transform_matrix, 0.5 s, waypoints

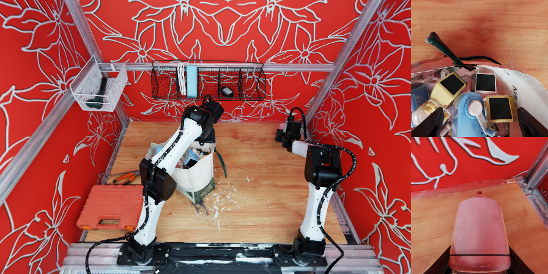R 600 -386 66, 81 -19 -56, -22 -98 2, 54. L 417 101 229, 42 17 -89, 11 -98 -14, 85. Camera -135 67 880, 65 0 -76, 0 -100 0
right matrix: 0.552 -0.215 0.806 0.600 -0.108 -0.976 -0.187 -0.386 0.827 0.016 -0.562 0.066; gripper: 0.054
left matrix: 0.900 0.109 0.422 0.417 0.040 -0.985 0.170 0.101 0.434 -0.136 -0.891 0.229; gripper: 0.085

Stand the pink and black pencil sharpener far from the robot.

right matrix: 0.510 -0.204 0.836 0.606 -0.105 -0.979 -0.175 -0.384 0.854 0.002 -0.521 0.066; gripper: 0.014
left matrix: 0.894 0.172 0.413 0.419 0.045 -0.953 0.299 0.119 0.445 -0.249 -0.860 0.223
